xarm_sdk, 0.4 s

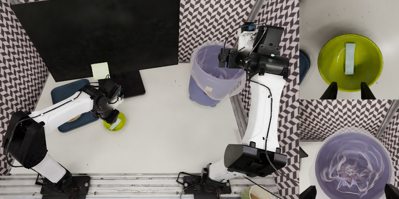R 399 -371 384, 80 0 -60, 0 -100 1, 92. L 278 127 94, 14 -8 -99, -51 -86 0, 34. Camera -114 -46 861, 55 -1 -84, 0 -100 1
right.set_servo_cartesian([399.3, -370.5, 384.5, 179.5, -53.2, 0.5])
right.set_gripper_position(849)
left.set_servo_cartesian([278.2, 127.2, 93.9, -179.8, -9.0, -30.8])
left.set_gripper_position(312)

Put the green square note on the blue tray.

right.set_servo_cartesian([399.3, -370.5, 384.2, 179.5, -53.2, 0.5])
right.set_gripper_position(848)
left.set_servo_cartesian([307.8, 139.5, 153.0, -177.4, -27.9, -21.4])
left.set_gripper_position(319)
